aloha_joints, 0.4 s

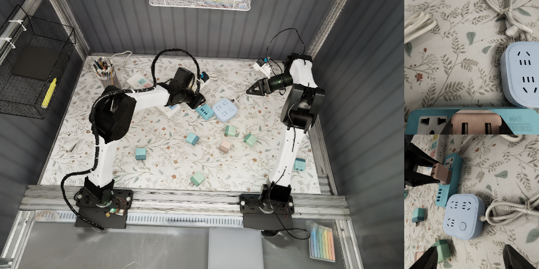R joints -12 139 122 -84 -54 -57, 458 -260 116, 5 81 -58, 67 -46 -59, 66. L joints -34 123 86 -8 11 10, 446 -39 67, 45 -54 -71, -76 -66 1, 39. Camera -190 -47 900, 47 0 -88, 3 -100 2
[-0.596, 2.152, 1.500, -0.147, 0.188, 0.170, 0.42, -0.209, 2.418, 2.137, -1.458, -0.934, -0.989, 0.70]

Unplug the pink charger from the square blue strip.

[-0.597, 2.142, 1.493, -0.146, 0.182, 0.165, 0.33, -0.209, 2.418, 2.137, -1.458, -0.934, -0.989, 0.70]
